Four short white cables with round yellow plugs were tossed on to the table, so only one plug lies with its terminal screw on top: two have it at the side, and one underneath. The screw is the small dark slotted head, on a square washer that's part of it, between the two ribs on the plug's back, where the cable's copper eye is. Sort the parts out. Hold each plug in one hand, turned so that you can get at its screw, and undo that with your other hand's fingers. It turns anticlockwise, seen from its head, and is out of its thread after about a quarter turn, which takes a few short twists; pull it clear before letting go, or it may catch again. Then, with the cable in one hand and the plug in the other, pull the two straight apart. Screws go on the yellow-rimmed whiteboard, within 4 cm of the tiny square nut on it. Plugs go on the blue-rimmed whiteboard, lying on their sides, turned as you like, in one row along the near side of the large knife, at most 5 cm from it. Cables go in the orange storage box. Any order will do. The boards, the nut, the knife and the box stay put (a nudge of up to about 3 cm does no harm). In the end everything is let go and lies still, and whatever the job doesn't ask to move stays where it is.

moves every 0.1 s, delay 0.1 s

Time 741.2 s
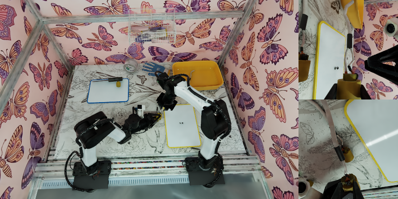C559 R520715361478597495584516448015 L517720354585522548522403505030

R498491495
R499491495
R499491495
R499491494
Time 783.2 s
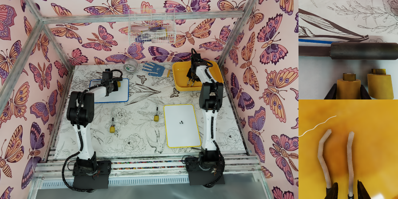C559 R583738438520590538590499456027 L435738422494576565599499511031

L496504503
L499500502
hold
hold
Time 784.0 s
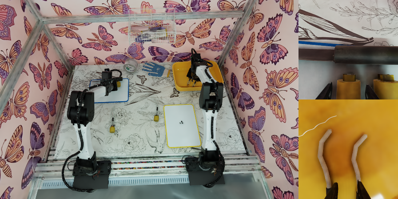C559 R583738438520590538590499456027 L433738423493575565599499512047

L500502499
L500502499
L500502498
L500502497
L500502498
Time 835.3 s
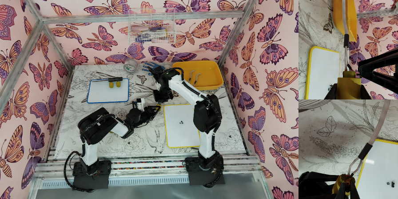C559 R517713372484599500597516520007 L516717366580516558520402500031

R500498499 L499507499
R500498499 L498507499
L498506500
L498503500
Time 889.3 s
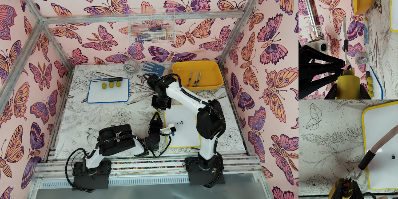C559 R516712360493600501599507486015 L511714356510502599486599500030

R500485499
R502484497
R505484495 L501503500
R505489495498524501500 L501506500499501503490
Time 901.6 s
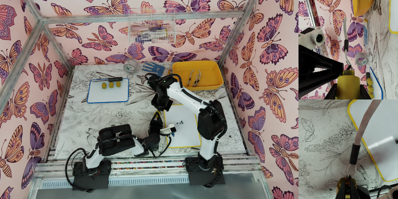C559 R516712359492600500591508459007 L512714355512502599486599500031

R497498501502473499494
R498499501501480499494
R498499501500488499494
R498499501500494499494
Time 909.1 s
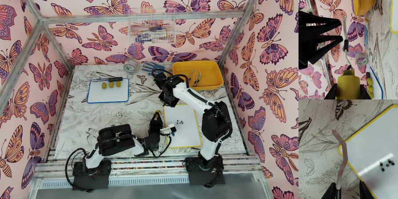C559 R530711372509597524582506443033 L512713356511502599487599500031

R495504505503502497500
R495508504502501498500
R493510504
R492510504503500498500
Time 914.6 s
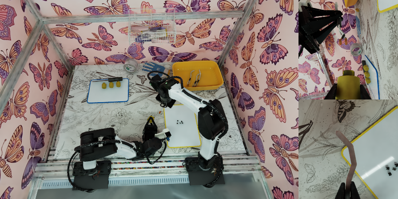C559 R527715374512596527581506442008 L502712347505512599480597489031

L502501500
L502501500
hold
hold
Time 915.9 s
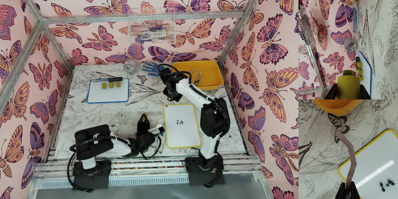C559 R541713385515595529580506441008 L491715354500516599495599484031

R533503532500493497493 L474501524499494479490
R533503532501493497493 L475500525499494479490
R533504533501493497493 L474500525499494479490
R533505533501493497493 L474500525499494479490
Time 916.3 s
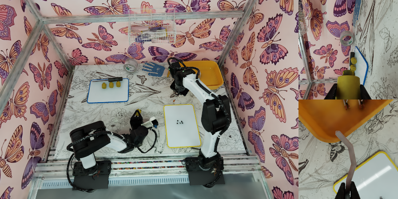C559 R552712394517594530582504443008 L481717361495519598513597482031

R532505534500493498493 L474501524499494479490
R533505534500493498493 L475501524499494479490
R533504534501493498493 L475502524500495479490
R533505532501493498493 L475502524500495480490
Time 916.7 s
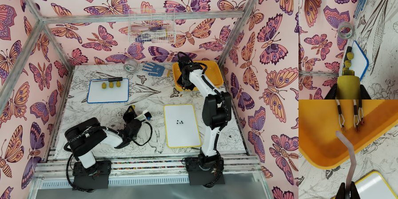C559 R563712404518593532584503445008 L472718368491522597531593481031

R533505532501493497493 L474502524500495480490
R533505534501494497493 L475500524500495479490
R533506534501494498493 L475499524500495479490
R534507533501494498493 L475500524500495480490
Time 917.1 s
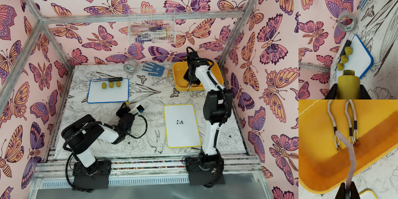C559 R573712414519592534585502448008 L462719376488526596549586483031

R535508532500494498493 L475502524499495481490
R535508531500494498493 L476504523498496481490
R535510531500494498493 L476504525498496481490
R535513528499494498493 L476502527499495481490
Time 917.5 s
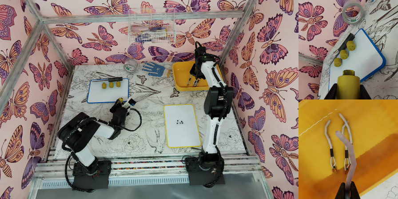C559 R584712425520590538586502450008 L452722382486531594564575485031

R533515526498494498493 L478500527500495481490
R531522524498494498493 L476501529499495480490
R529528522497494498493 L473503530498495479490
R523528516497495499493 L477505526498496483490
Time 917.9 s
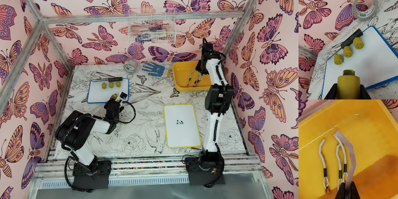C559 R594715433521589539588500452008 L443721390484534593578562491031

R517535514497496500493 L476506526497496482490
R513541511498496500493 L476509527496496482490
R510538511499497500493 L477509525496496484490
R509544512 L475510526496496483490
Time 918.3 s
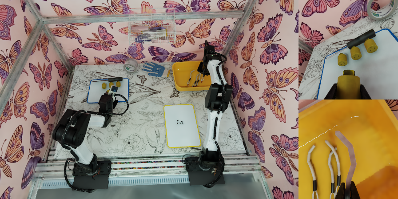C559 R598723437521590538589498454008 L433720397483537591588547497031

R509551510 L475512526495496482490
R508551508 L476512525495496484490
R507540506 L474513526496495483490
R507525505 L473515526496495481490
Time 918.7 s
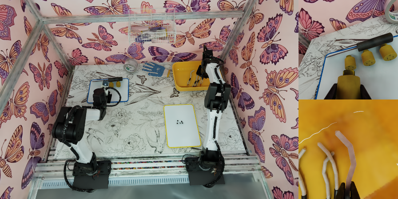C559 R598735438521590537589498455008 L425721404485542590595532501031

R506514504 L475515524496496483490
R506511503 L473517525496495483490
R505512501 L474518526496495483490
R505513500 L478518523496496485490
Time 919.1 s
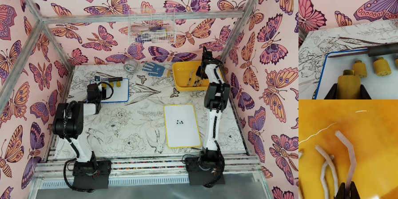C559 R599735440521590539589498455008 L416724412486546587599516507031

R505513499499499501521 L480522519496497487490
R503512498499499501521 L485523515497498489490
R500509499499499501517 L487524515497498491490
R499504500 L490520512498499494490
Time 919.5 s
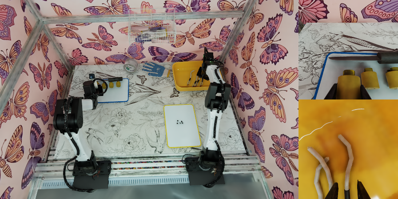C559 R600738439520590538589499455027 L411730416489551585599504511031

R498499502 L492517510499499496490
R499497501 L494515509
R499497501 L493514509
R499497501 L492513510
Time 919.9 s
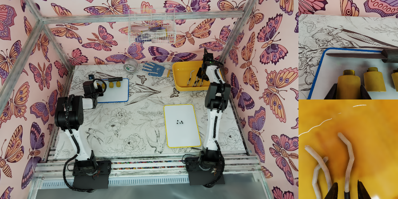C559 R600739439520590538590499456027 L411735417490554584599501511031

R499497501 L492510511
R499497501 L492508511503499500490
R499497501 L492507511503499500490
R500497501 L492505510503499500490
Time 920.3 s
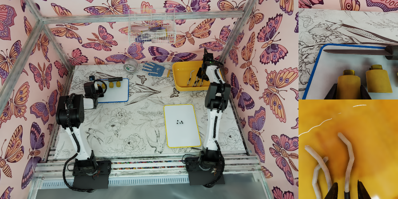C559 R600739439520590538590499456028 L411738417490554583599500511031

R500497501 L492503510503500500490
R500497501 L492501509503500501490
R500498501 L493501509503500501490
R501498500 L493501508503500501490
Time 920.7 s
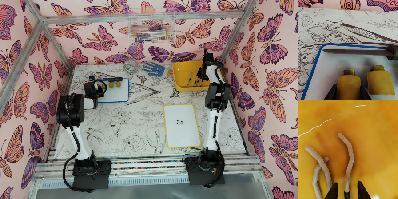C559 R600738439520590539590499456028 L410738418491554584599500511031

L493502508
L494502506
L496500504502500501518
L499499502501500501518
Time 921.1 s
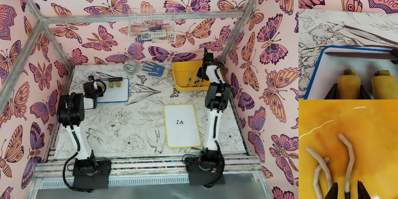C559 R600738439520590539590499456028 L409739420490552585599499512031

L500499501500500501517
L500501500
hold
L501503498
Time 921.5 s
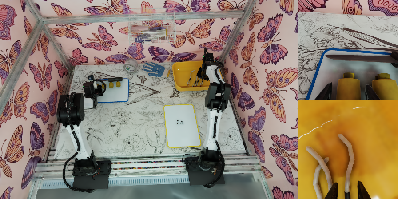C559 R600738439520590539590499456028 L409738420490551585599500512048

L501503498
L500503498
L500503498
L500502498
L501502498
L501503498
L501502498
L500502498
L500502498
L500502499
hold
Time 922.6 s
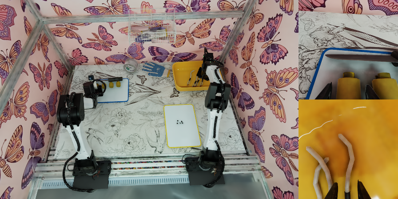C559 R600738439520590539590499456028 L409738420490552585599500512048

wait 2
R498481497 L501487493
R497463494 L502473486
R495445491 L503462476
R495429491503500499500 L503448472503500500500
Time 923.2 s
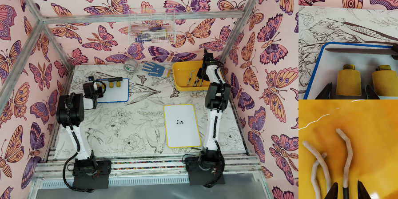C559 R600736437519592535590498456028 L409737416490555583599500512048

R492431485504500499500 L503450467504500500500
R489442479503500499500 L504462462
R488461477 L504476464
R486478471 L504481464
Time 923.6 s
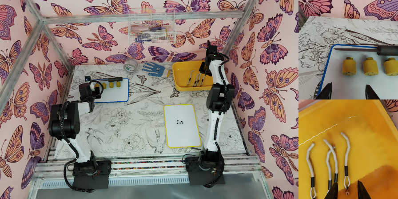C559 R598717432519590539590499457028 L410725405490553584599499512048

R486488469 L504480465
R487489470 L504479466
R491484485505502499500 L503480476
R494480492507502498500 L501486488
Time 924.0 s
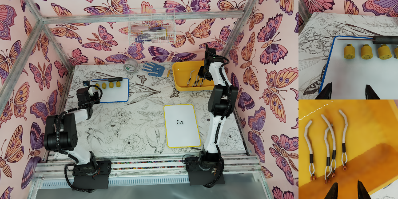C559 R593716420518593533590497457028 L412720395490553584599499512048

R495483494507502498500 L500492495
R495486492505501498500 L500496496
R494487493505501499500 L500495497
R495487495505501499500 L500494497
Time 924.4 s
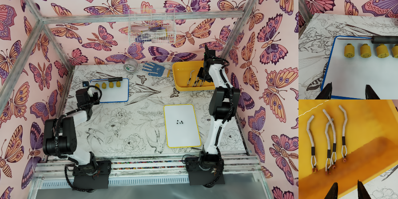C559 R592714416519592535590498457028 L412720394491553584599499512048

R496488496505501499500 L500493498
R496488497504501499500 L500493499
R496489497504501499500 L500493500
R496489496504501499500 L500496500
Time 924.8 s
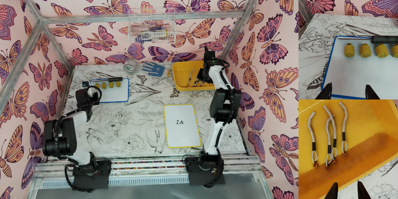C559 R591713414519592535590498457028 L412718393490552585599499512048

R497490497504501499500
R499490500504501498500
R499490504504501498500
R500491504504501498500
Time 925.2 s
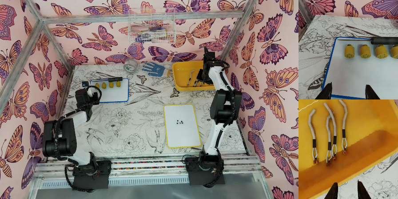C559 R590713412519592535590498457028 L412718393490552585599499512048

R499492504504501499500
R500492504504501499500
R500493503503501499500
R500494502
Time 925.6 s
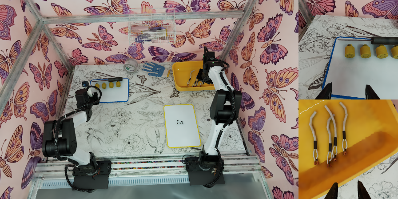C559 R590712413520591537590498456028 L412718393490552585599499512048

R500497501
hold
hold
hold
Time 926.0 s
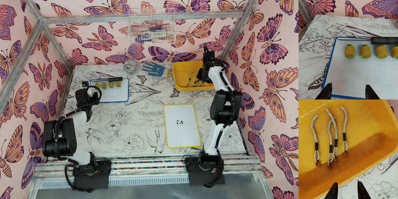C559 R590711413521590538590498456028 L412718393490552585599499512048

hold
hold
hold
hold
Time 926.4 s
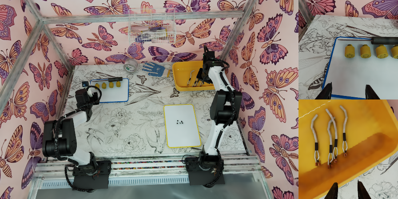C559 R590711413521590538590498456028 L412718393490552585599499512048

hold
hold
hold
hold
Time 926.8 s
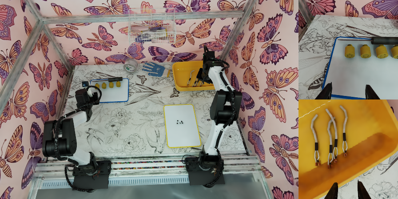C559 R590711413521590538590498456028 L412718393490552585599499512048

hold
hold
hold
hold
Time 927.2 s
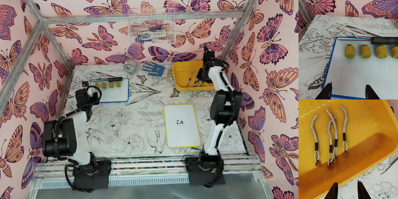C559 R590711413521590538590498456028 L412718393490552585599499512048

done
